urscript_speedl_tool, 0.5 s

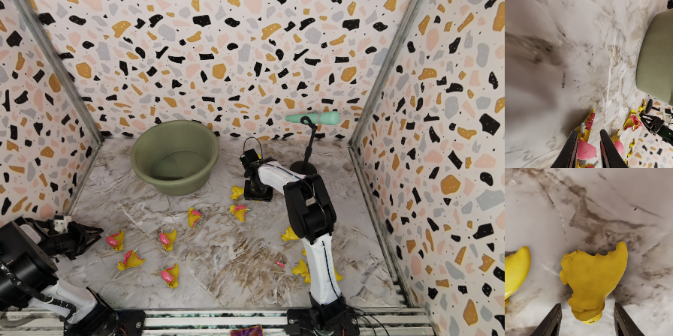R 49 857 582, 2 97 22, 100 -1 -7, 49. L -483 826 405, 43 67 60, 42 -74 53, 21. Camera 876, 2 76 65, 100 -3 0

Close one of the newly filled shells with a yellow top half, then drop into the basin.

speedl(in_tool([0.000, 0.000, 0.000, 0.00, 0.00, 0.00]), a=5) # right
rq_move(118) # right
speedl(in_tool([-0.030, 0.000, 0.034, 0.02, 0.01, 0.05]), a=5) # left
rq_move(201) # left
